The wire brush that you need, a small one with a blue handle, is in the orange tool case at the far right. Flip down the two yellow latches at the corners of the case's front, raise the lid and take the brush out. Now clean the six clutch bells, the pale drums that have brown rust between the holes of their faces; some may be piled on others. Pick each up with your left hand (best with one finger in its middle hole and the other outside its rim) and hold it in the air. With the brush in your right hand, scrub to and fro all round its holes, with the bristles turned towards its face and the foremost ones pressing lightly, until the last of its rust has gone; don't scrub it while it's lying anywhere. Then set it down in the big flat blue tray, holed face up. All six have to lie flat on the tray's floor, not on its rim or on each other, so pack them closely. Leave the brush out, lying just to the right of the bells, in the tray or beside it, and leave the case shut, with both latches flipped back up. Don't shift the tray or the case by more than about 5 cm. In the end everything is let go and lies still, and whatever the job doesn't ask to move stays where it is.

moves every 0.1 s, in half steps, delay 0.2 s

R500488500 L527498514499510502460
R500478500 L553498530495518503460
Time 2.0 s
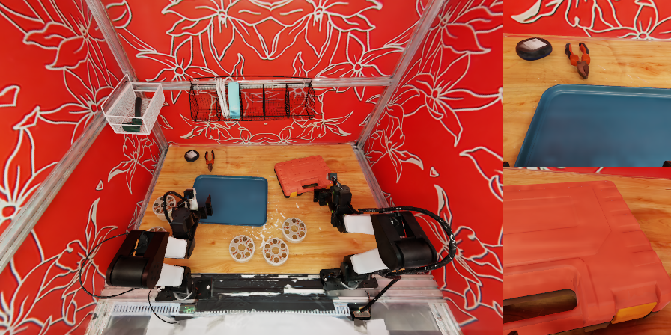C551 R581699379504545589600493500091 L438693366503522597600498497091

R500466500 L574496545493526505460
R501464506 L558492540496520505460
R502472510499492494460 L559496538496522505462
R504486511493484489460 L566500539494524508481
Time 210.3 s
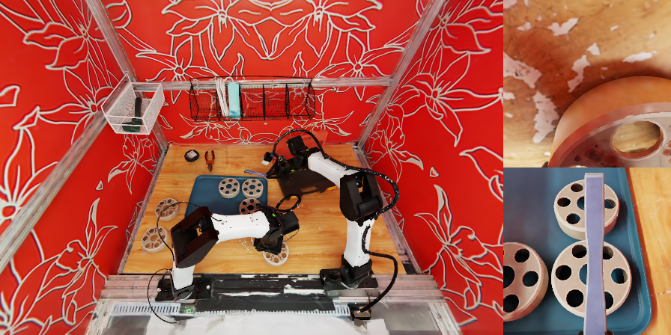C551 R514686386426566510513500599012 L512713314500600501596500473041

L500470500
L500440500
L500412500
L499390507
L494378513502502491490
L484378513502502491490
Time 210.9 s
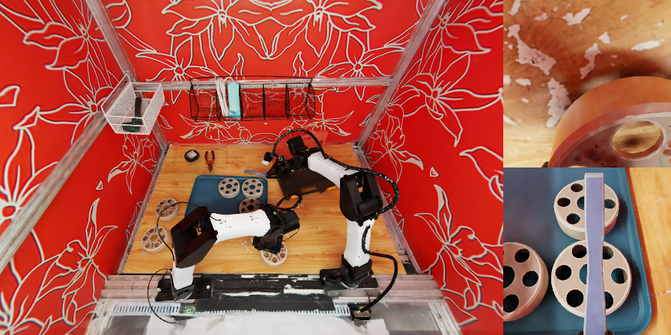C551 R514686386426566510513500599012 L511708314496600500596504472041

L459398528502504491490
L440422538503508490490
L426444545502510491490
L421462546502512491490
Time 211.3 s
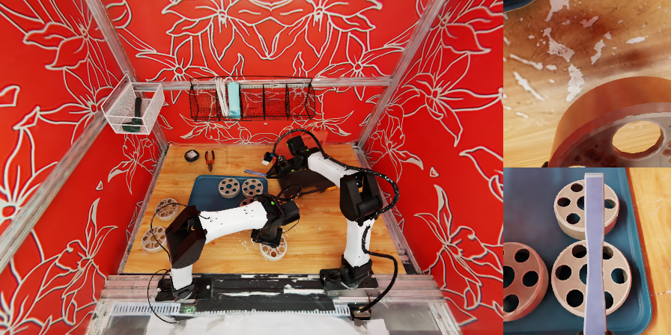C551 R514686386426566510513500599012 L506698318496600500595503470041

L423470543502516494490
L429472542505518491490
R493500471 L432470545506518489490
R483500442 L433470546506518487490
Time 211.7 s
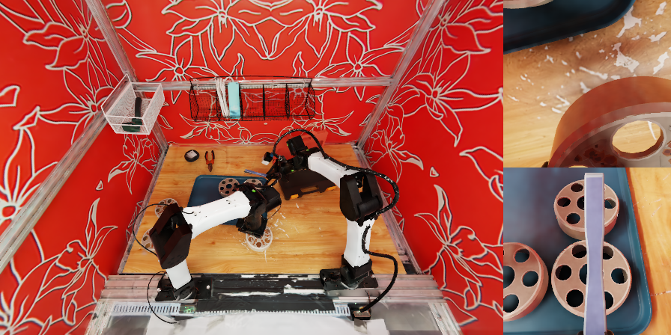C551 R514686386426566510513500599012 L494697324495600498594504467041

R476494416 L436470549507520488490
R474466440506502502490 L461472535507516488490
R472448449512502507490 L461474535507518488490
R474454450512506507490 L455474538507516488490
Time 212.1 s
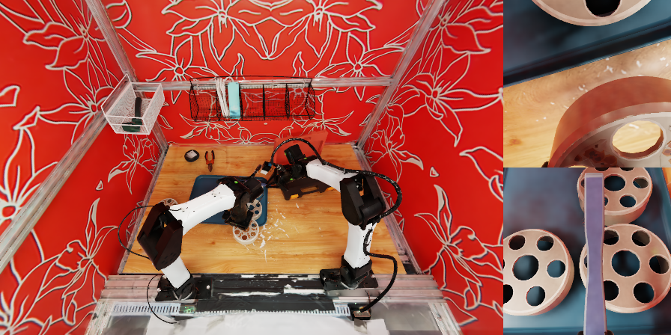C551 R513692375428569505511505599012 L481697332494600498592504461041

R476470428506506505490 L442474545507516488490
R476472444506504505490 L456472534507512488490
R475466451508504506490 L464474538507516488490
R477466450508506506490 L463476545507518488490
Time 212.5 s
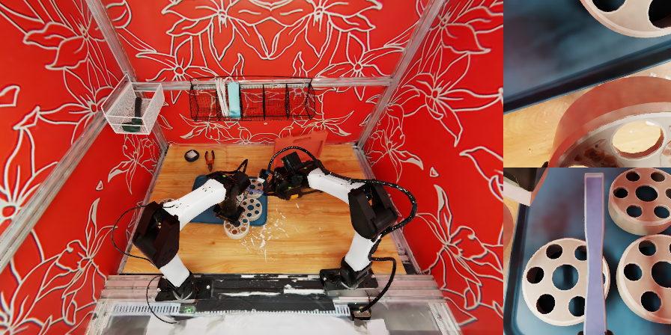C551 R509690364427569506511503599012 L472697338494600497590504457041

R475470436508506506490 L458478554507518488490
R472466440506500508490 L468478551509512489490
R473462451506500508490 L487480554510512490490
R481466469508506506490 L502478554509512489490
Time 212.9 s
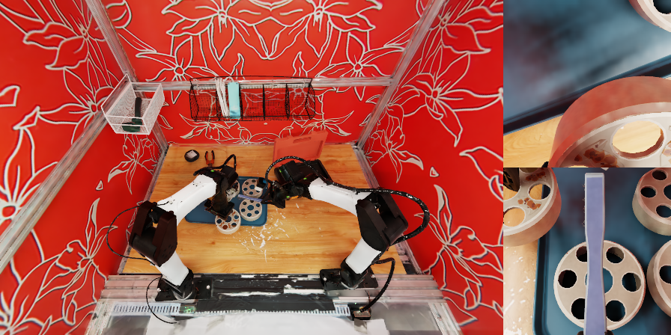C551 R506690352428569506511503599012 L462698344495600497587503451041

R486472470506506505490 L507478558509510489490
R487474469506506505490 L505476553509506489490
R487472479506506508490 L506476544509504489490
R489472485506506508490 L508476535509504489490
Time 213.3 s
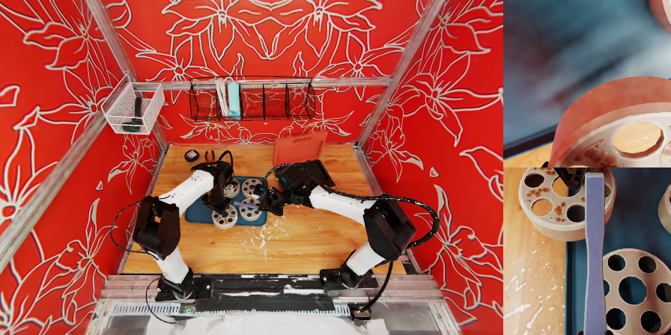C551 R503689346428569506511503599012 L461699350495600497584503446041

R489470488506504508490 L507476532508504491490
R488470490508504506490 L508476535508502491490
R489470488508504506490 L508476535508502491490
R490472487508504506490 L506474534508500491490
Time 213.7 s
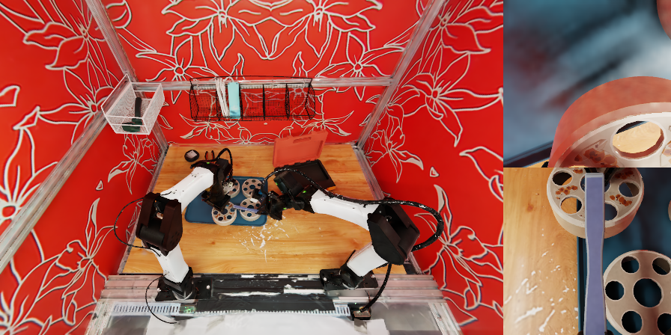C551 R503689343428569507512502599012 L460699353495600498583503444041

R494472492506502508490 L507474526508500491490
R494472498506502508490 L509472520508500491490
R495472503506502508490 L509474515508498491490
R495472503506502508490 L510474513508498491490
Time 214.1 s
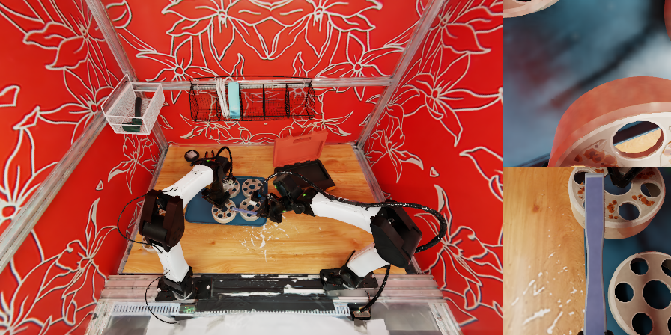C551 R502689341428569507512502599012 L460699356495600498582503443041

R495472503506502508490 L510474513508498491490
R495472503506502508490 L509474515508498491490
R496474502505502507490 L510474513508498491490
R496484502 L508478509506498492490
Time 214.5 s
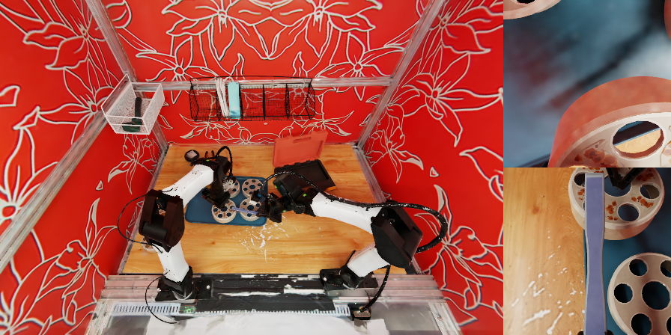C551 R502688341427568508512502599012 L460699356496600498582503443041

R497494500 L506484502504498495490
L504488498
L503488500
L503490500
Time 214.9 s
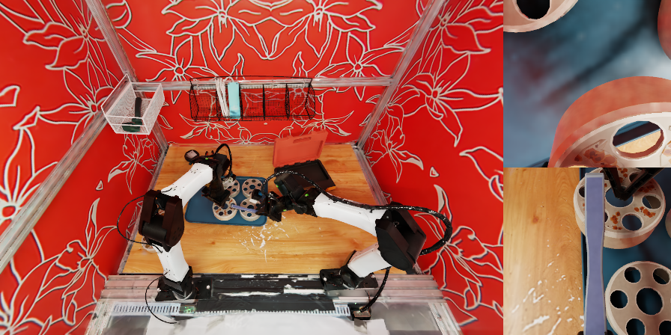C551 R501686341426566510513500599012 L461697358498600500582501443041

L501492498
hold
hold
hold
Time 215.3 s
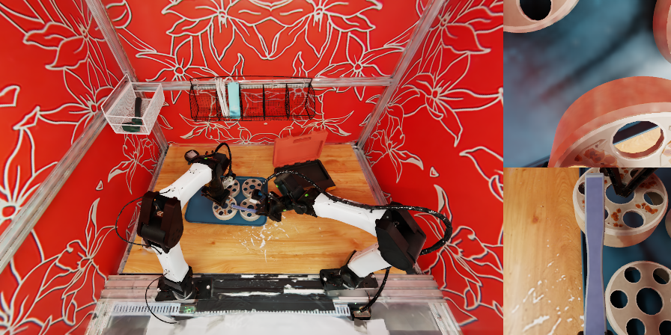C551 R501686341426566510513500599012 L461696358499600501582501443041

hold
R504516524499498494490
R509532549499498489490
R514546571498498483490
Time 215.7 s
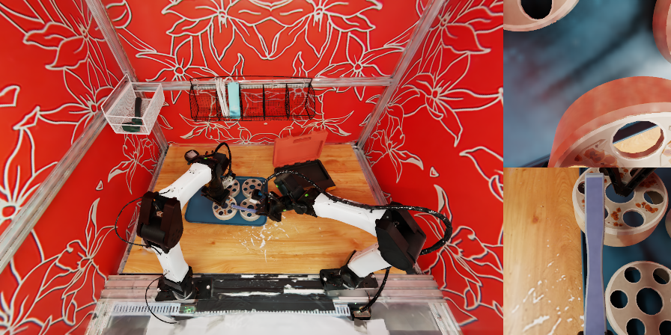C551 R501686341426566510513500599012 L461696358499600501583501444041

R519552581497498479490
R500526570495496475490
R480502559494494469490
R463484542494496466490
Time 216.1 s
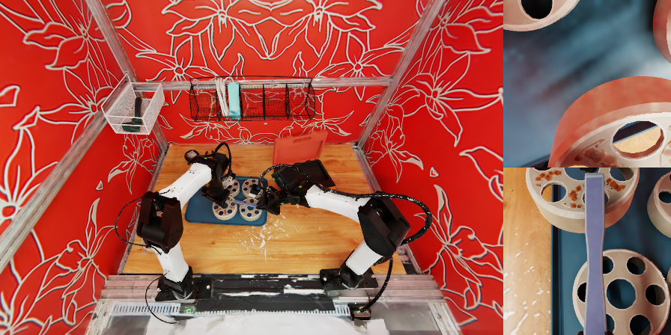C551 R502693354433573510515500599012 L461696358499600501583501444041

R460484524492496462490 L499502502500498500490
R463500488489496457490
R470514470487498456490
R497534466485500462490
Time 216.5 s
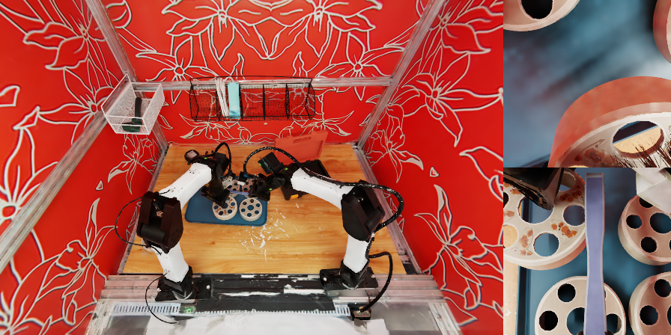C551 R491685362441580511513496599012 L461696358499600501583501444041

R519546477486502470490
R535558498488506474490
R534560510488508477490
R524550518490506481490
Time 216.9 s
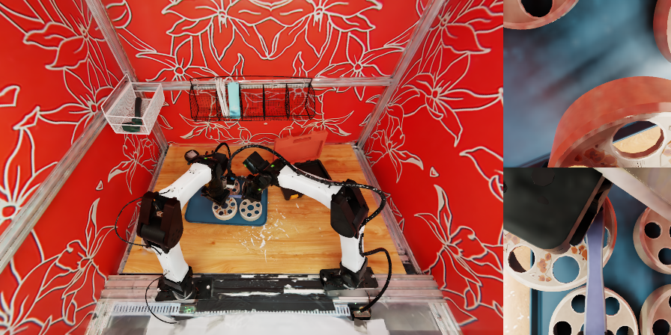C551 R488686358450586508510497599012 L461696357499600501583501444041

R520538519491504485490
R521524494492502491490
R524510468494500495490
R529524487490502490490
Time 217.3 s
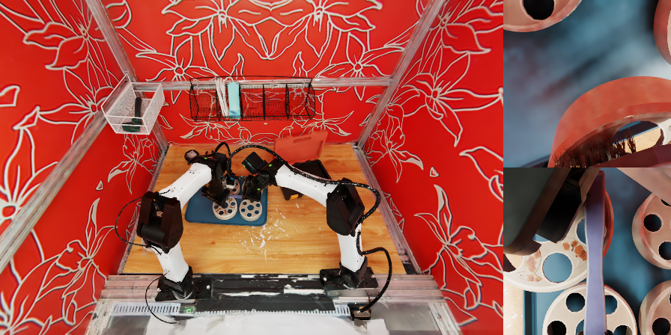C551 R487688360452587508511497599012 L461696358499600502583502445041

R533536517490504484490
R526522503492502488490
R522510477492498494490
R529524490492500488490
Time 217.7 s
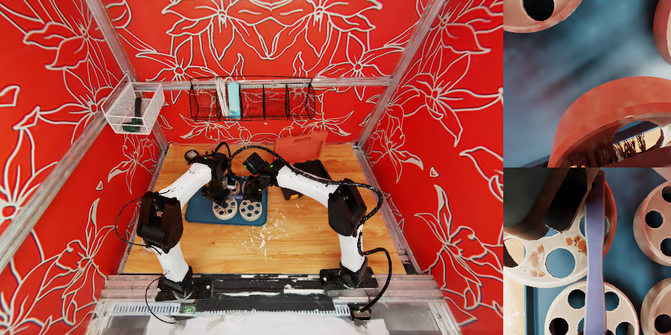C551 R488688360452587508512497599012 L461696358499600502583502445041

R534538515490502484490
R539512503491502485490 L500502497497490500490
R544488482492500491490 L500502497497482500490
R545482470494498492490 L500502497498480499490
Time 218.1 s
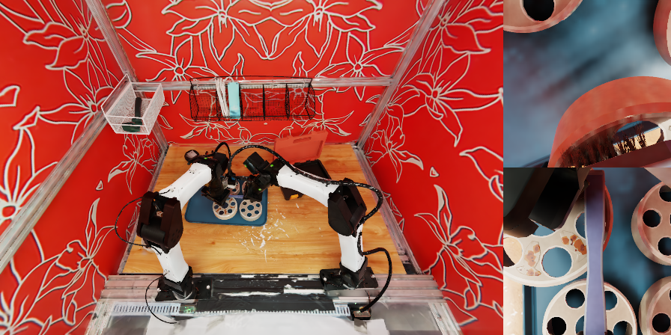C551 R489688361452587508512497599012 L461696358499600502583502445041

R550490468494498495490 L500502497498474499490
R542500478497496500490 L498502499498468499490
R538518485497496497490 L501502498498474499490
R530526489495496496490 L500502500500482500490
